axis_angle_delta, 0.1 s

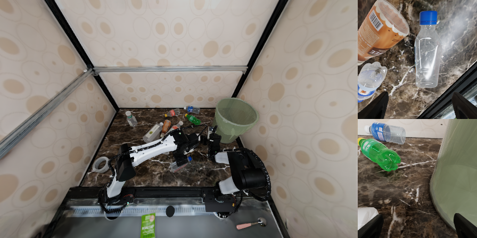R 382 -303 70, 88 -12 -47, -9 -99 9, 95. L 186 -59 124, 1 5 -100, -90 -43 -3, 84. Camera -59 -59 799, 64 -1 -77, -1 -100 1

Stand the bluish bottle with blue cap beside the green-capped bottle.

right position: 0.0 0.0 0.0
left position: -1.4 -0.7 -0.6; rotation: 0.00 0.83 0.56 2.9; gripper: 8.5
